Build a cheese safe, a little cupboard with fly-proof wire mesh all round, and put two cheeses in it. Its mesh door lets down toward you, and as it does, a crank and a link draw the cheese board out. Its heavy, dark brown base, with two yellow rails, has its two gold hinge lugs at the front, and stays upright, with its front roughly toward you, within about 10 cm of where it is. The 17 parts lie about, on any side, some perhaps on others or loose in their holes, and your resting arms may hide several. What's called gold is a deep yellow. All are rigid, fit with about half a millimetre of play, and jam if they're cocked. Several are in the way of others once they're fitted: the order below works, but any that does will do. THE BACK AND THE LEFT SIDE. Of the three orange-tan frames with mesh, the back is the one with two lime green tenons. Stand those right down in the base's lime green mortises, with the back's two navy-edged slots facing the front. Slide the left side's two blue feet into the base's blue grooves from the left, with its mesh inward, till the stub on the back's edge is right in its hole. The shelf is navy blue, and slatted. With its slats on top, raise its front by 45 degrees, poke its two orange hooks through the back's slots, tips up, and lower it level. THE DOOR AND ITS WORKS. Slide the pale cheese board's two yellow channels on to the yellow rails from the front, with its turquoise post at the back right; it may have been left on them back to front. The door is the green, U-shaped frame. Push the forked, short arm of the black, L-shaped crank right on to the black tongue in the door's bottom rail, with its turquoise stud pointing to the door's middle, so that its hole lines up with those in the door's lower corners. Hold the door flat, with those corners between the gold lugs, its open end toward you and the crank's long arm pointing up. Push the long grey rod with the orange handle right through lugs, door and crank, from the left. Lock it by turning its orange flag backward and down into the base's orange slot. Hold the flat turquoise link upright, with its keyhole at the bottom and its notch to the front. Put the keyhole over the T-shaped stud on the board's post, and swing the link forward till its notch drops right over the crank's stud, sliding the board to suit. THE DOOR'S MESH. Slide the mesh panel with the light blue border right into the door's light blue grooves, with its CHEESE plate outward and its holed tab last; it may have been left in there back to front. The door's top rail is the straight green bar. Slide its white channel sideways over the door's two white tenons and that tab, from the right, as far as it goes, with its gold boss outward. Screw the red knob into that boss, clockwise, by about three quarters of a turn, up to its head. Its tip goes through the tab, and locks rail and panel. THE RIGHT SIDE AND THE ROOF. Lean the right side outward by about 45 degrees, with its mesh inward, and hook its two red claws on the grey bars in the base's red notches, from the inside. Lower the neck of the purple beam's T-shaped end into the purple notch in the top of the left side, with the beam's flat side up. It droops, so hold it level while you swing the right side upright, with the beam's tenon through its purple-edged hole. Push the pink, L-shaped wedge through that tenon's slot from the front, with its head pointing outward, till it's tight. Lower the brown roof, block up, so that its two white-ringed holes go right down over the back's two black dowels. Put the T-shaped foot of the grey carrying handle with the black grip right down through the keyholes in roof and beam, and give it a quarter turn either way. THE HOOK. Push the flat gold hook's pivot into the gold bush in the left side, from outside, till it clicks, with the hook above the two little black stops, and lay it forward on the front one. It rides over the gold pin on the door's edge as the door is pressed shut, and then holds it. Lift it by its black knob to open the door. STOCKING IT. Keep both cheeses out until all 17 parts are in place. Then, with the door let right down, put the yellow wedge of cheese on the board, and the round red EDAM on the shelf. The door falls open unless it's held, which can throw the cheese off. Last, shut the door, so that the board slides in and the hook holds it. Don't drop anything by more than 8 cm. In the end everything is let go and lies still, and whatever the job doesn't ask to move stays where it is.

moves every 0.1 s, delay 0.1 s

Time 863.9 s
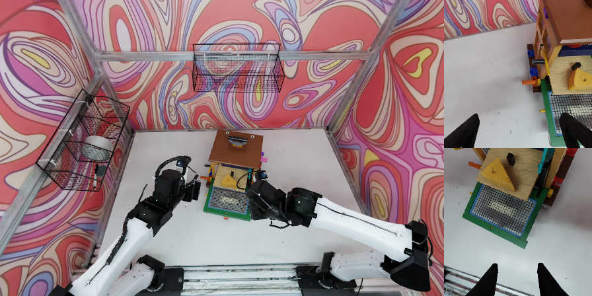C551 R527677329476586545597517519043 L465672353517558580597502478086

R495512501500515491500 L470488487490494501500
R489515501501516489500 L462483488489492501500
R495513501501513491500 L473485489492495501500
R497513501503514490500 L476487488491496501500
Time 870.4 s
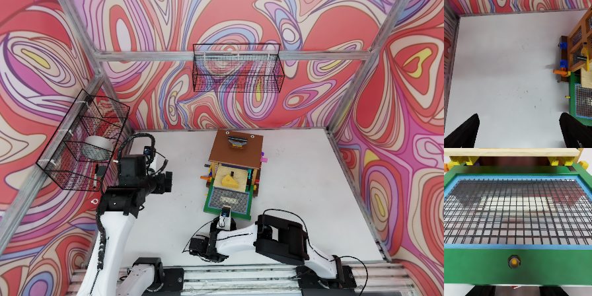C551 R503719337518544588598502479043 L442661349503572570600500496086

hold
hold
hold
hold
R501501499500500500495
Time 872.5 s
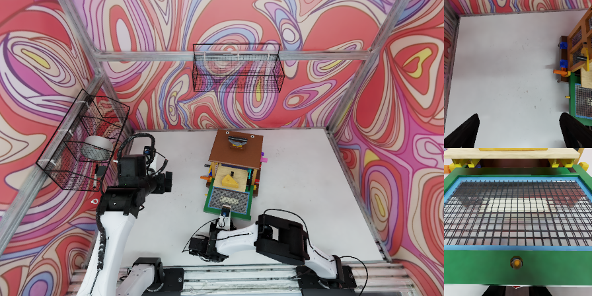C551 R503719337518544588598502479023 L442661349503572570600500496086

hold
R499490497498500500500
R498480493496499500500
R499470494495500500500
R499462496494500501500
R500460498494500500500
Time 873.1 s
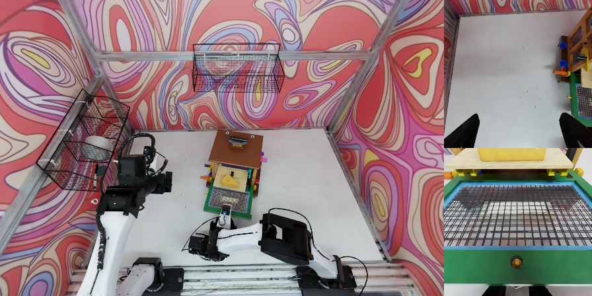C551 R503715336517547586598502479023 L442661349503572570600500496086

R500457500495500500500
R501455503496500500500
R502454506497500500500
R502453510497500500500
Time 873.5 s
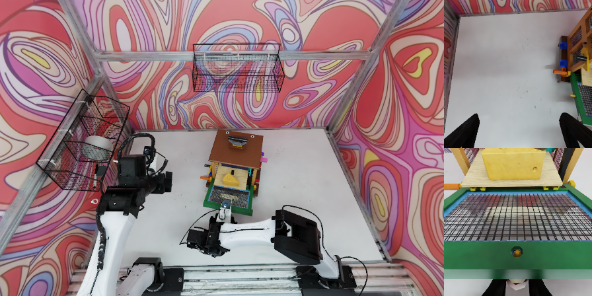C551 R503706335517554582598502479023 L442661349503572570600500496086

R502453512497499500500
R503453515497499500500
R503453518498499501500
R504454522499500501500
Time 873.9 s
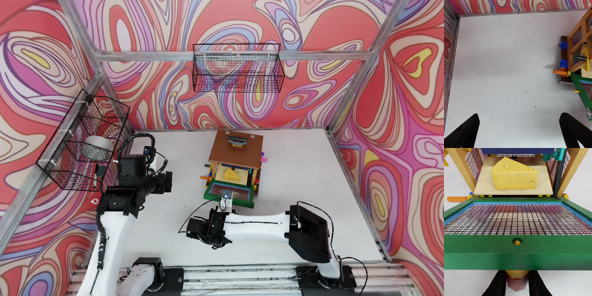C551 R503695338516561577598502479023 L442661349503572570600500496086

R505455525499500500500
R506456529499500500500
R506457532500500501500
R507461534500500501500
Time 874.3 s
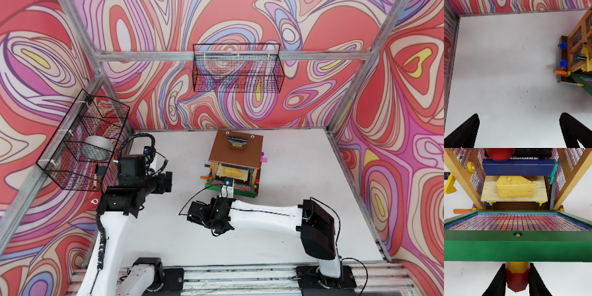C551 R504687343515566574598501479023 L442661349503572570600500496086

R507464536500500501500
R507469536500500501500
R506474534500500501500
R505479529500500501500
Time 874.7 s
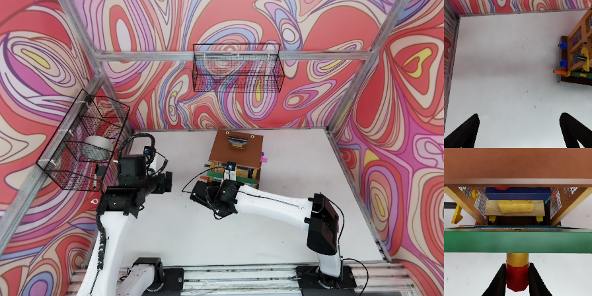C551 R506679351514569571598501479023 L442661349503572570600500496086

R503485522
R502488519
R502490517501500500500
R502490518
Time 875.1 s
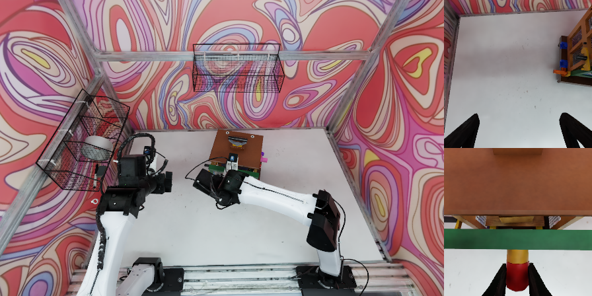C551 R507676356513570570598502479023 L442661349503572570600500496086

R502490519501500500500
R502491519
R502491519501501500500
R501492518
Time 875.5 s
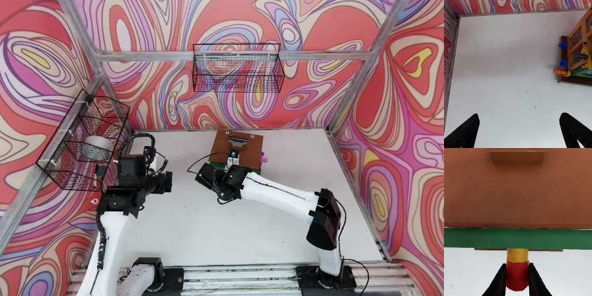C551 R508675358512572568598502480023 L442661349503572570600500496086

R501492517503501499500
R502493516504502499500
R501493514504502499500
R501493514504502499500
